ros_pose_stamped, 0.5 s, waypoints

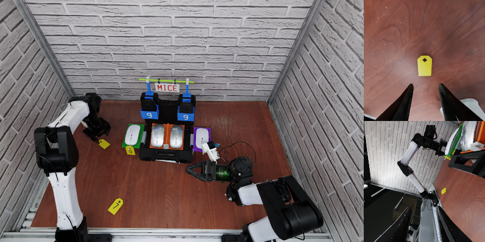R 216 -82 187, 9 100 3, 31 0 -95, 48. L 438 330 64, 2 0 -100, 81 -59 1, 52. Camera -119 -43 881, 63 -1 -77, 0 -100 2
right_pose: {position: {x: 0.2164, y: -0.0816, z: 0.1874}, orientation: {x: -0.691, y: -0.076, z: -0.142, w: 0.705}}
right_gripper: {position: 0.0478}
left_pose: {position: {x: 0.4378, y: 0.3299, z: 0.0644}, orientation: {x: 0.891, y: 0.453, z: 0.006, w: 0.005}}
left_gripper: {position: 0.0520}

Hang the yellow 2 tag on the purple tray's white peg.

right_gripper: {position: 0.0479}
left_pose: {position: {x: 0.4353, y: 0.3274, z: 0.0275}, orientation: {x: 0.891, y: 0.453, z: 0.000, w: 0.004}}
left_gripper: {position: 0.0517}
